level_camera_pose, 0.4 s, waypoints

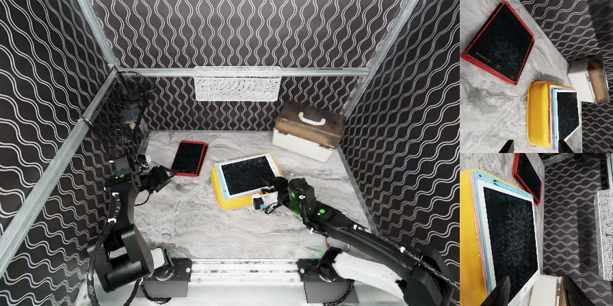R 135 685 388, -57 40 72, -4 -89 46, 55. L -243 699 431, 57 59 57, 62 -76 18, 49. Camera 882, 0 78 62, 100 0 0
R534671347443540572496411546055 L439675358557559557562424518049

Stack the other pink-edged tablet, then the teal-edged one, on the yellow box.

R546677339449558563485422560055 L439675358557559557562424518050
